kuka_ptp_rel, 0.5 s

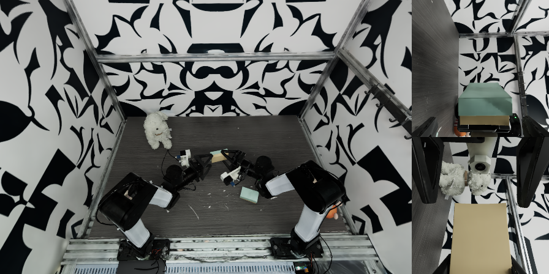R joints 28 105 32 74 -29 -90, 345 -24 168, 53 85 2, -3 0 100, 50. L joints -31 96 23 74 21 -88, 316 40 163, 60 -80 -2, -2 -4 100, 82. Camera -124 65 886, 63 -1 -78, -1 -100 0

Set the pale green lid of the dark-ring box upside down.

R: PTP_REL {A1 -0.08, A2 0.05, A3 -0.09, A4 0.18, A5 -0.08, A6 -0.03}
R: GRIP(48.4)
L: PTP_REL {A1 0.10, A2 0.09, A3 -0.02, A4 0.15, A5 0.17, A6 -0.05}
L: GRIP(82.6)
